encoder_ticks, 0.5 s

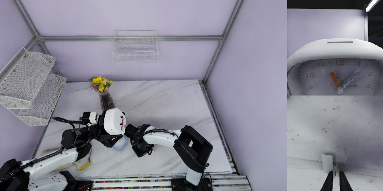R joints 54 101 61 -49 0 20, 172 -60 19, 0 0 -100, 56 -83 0, 9. L joints -38 68 29 78 45 -30, 156 26 375, -1 -89 45, -100 1 0, 90. Camera -119 -52 889, 63 -2 -78, -2 -100 1
2665,3196,2743,1488,2049,2276,9,1618,2818,2379,2938,2559,1704,90

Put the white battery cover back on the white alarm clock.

2666,3196,2743,1492,2045,2276,0,1618,2818,2379,2938,2559,1704,49
